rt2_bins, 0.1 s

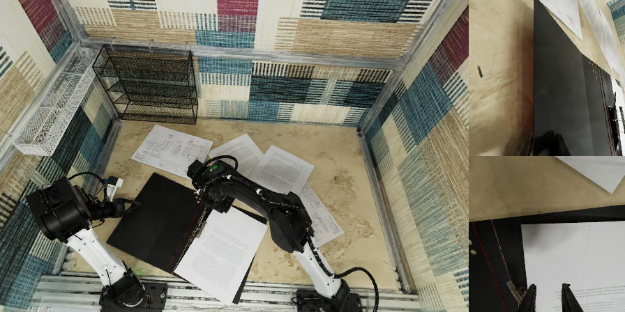R 285 60 68, 6 -3 -100, -44 -90 0, 22. L 298 374 24, 45 -75 -49, -26 -63 73, 18. Camera -110 11 967, 57 0 -82, 4 -100 3

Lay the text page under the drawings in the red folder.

0 137 122 128 128 126 126 194 128 128 128 128 128 128 218
